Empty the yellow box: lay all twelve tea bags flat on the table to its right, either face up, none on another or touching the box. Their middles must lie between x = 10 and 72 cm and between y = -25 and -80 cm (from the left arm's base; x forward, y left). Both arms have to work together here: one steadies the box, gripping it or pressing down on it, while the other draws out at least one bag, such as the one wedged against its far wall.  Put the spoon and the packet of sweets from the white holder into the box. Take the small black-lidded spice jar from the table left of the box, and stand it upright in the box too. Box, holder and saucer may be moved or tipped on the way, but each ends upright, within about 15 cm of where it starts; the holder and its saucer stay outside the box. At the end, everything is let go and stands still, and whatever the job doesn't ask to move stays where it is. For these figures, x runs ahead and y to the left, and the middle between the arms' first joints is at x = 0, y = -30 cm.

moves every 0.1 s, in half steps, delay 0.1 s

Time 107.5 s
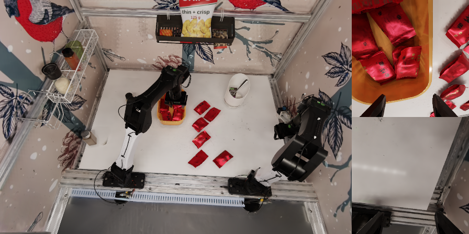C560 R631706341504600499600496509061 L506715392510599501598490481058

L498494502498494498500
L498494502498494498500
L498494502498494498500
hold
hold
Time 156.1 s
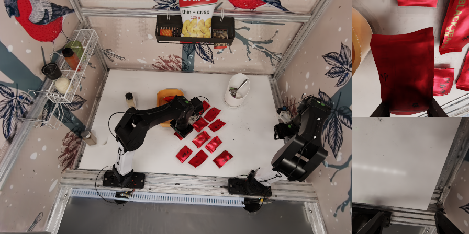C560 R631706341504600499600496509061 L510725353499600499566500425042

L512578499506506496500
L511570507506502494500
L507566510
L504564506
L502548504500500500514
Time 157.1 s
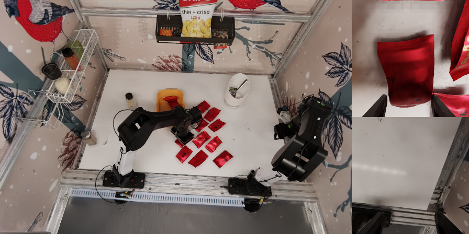C560 R631706341504600499600496509061 L512739353503600502563500423054

L490486497
L492450497
L494402506500496502500
L499362516504492500500
L494362536506476496500
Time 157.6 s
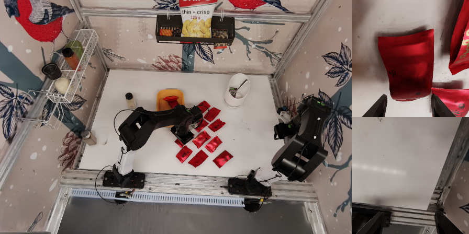C560 R631706341504600499600496509061 L512733353501600501563500422054

L483378551508462495500
L468418562506448498500
L464448567504442500500
L470468568504442500500
L479480572506442500500
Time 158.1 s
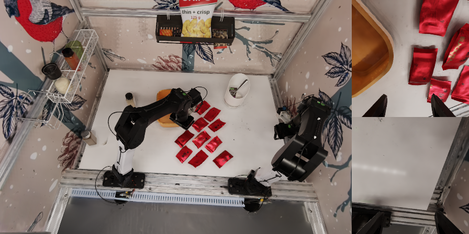C560 R631706341504600499600496509061 L511717364505600506579500438054

L483490575506442500500
L483490577508440497500
L483488579508440497500
L483486579510438497500
L483486581510438497505
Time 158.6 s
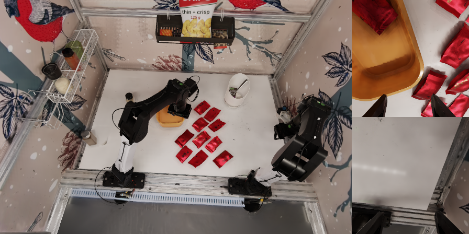C560 R631706341504600499600496509061 L509717379503599510594500467054

L481488579508438497505
L479488580508438497500
L477490576508440497500
L479490551506454500500
L481492545504458500500
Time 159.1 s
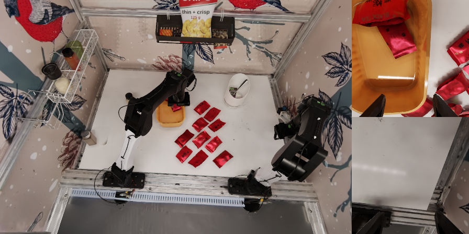C560 R631706341504600499600496509061 L508716395502599517600498500059

L481492541504462500500
L483490545504462500500
L478492536504466502500
L480492529504470502500
L480494523502474502500
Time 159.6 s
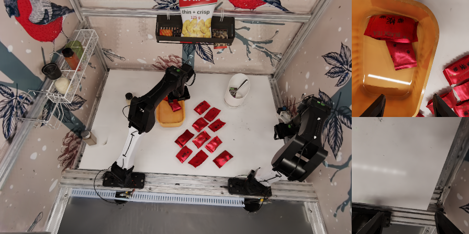C560 R631706341504600499600496509061 L507715403500598519598496520059

L482494525502476502500
L482494525502478502500
L481496523502478502500
L481494521502478502500
L481494517502482502500
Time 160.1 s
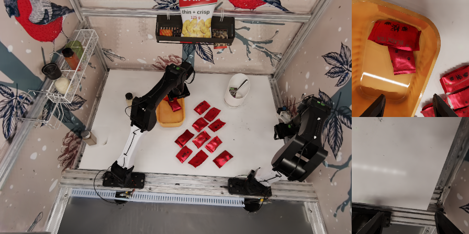C560 R631706341504600499600496509061 L507715407499598520596495528059

L483496513502486504500
L482496507500488504500
L484496507502490504500
L484496507502492504500
L484496507502492504500
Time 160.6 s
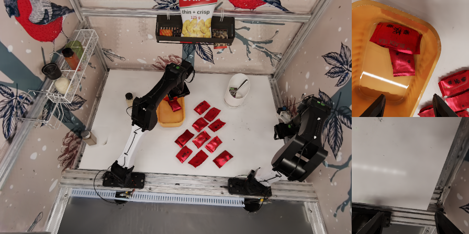C560 R631706341504600499600496509061 L507715408498598520595495532059

L486496505500494502500
L490496505
L496496502
hold
hold
